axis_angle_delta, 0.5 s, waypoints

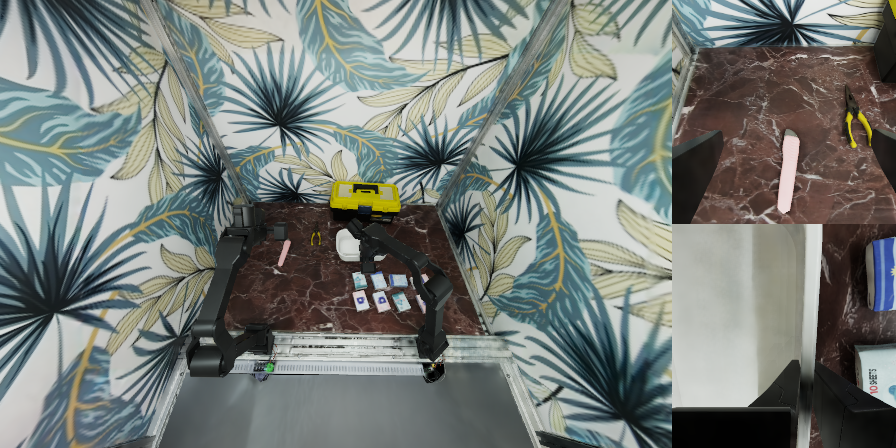R 341 -91 91, 19 -8 -98, -98 -4 -19, 4. L 354 302 285, 76 -2 -64, -1 -100 2, 86. Camera -95 40 891, 61 0 -79, 2 -100 1

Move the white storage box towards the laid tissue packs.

right position: -0.4 0.8 0.0; rotation: 0.10 -0.29 -0.95 0.8; gripper: 0.0
left position: 0.0 0.0 0.1; rotation: -0.66 -0.58 0.47 0.1
